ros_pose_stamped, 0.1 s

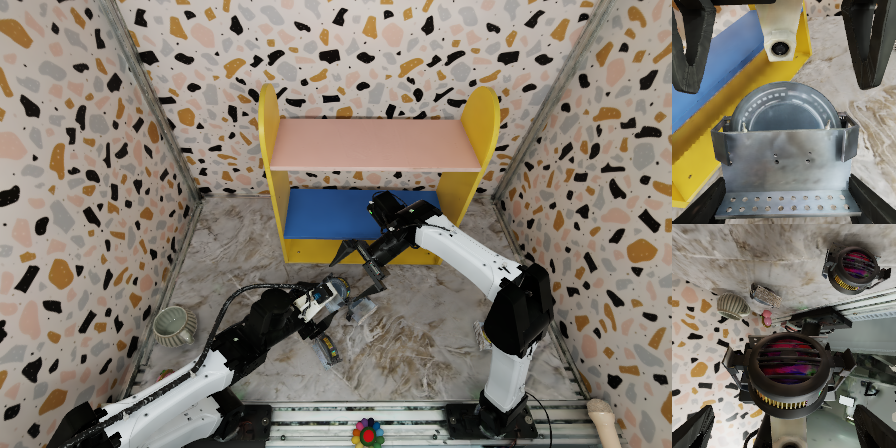R 257 31 226, -34 74 -59, -79 -56 -26, 95. L 231 82 178, 63 -67 -40, -78 -57 -27, 75. Camera -116 65 880, 64 -1 -77, -1 -100 1
right_pose: {position: {x: 0.2565, y: 0.0311, z: 0.2263}, orientation: {x: -0.817, y: 0.356, z: 0.337, w: 0.304}}
right_gripper: {position: 0.0950}
left_pose: {position: {x: 0.2308, y: 0.0821, z: 0.1785}, orientation: {x: 0.709, y: -0.444, z: 0.529, w: 0.139}}
left_gripper: {position: 0.0750}

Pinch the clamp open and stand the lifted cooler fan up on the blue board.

right_pose: {position: {x: 0.2546, y: 0.0413, z: 0.2140}, orientation: {x: -0.815, y: 0.361, z: 0.338, w: 0.300}}
left_pose: {position: {x: 0.2308, y: 0.0820, z: 0.1783}, orientation: {x: 0.710, y: -0.444, z: 0.529, w: 0.140}}
left_gripper: {position: 0.0685}
